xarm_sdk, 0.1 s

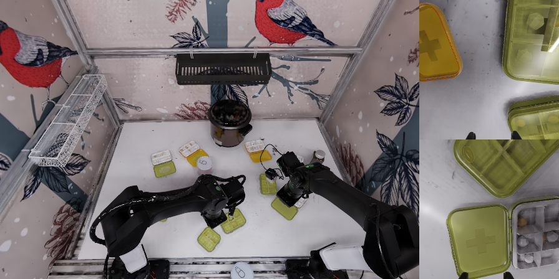R 234 -237 80, 14 -5 -99, 63 -76 13, 25. L 167 59 73, 13 6 -99, -85 -51 -14, 24. Camera -133 59 872, 65 0 -76, 0 -100 -1
right.set_servo_cartesian([233.5, -237.3, 79.9, 172.7, -4.5, 40.2])
right.set_gripper_position(231)
left.set_servo_cartesian([166.6, 59.4, 72.7, -172.0, -0.6, -59.1])
left.set_gripper_position(227)

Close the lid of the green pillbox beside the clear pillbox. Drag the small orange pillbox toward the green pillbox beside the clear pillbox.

right.set_servo_cartesian([213.9, -240.9, 70.9, 170.2, -3.9, 54.8])
right.set_gripper_position(226)
left.set_servo_cartesian([184.8, 56.1, 65.7, -169.4, 0.8, -65.6])
left.set_gripper_position(226)
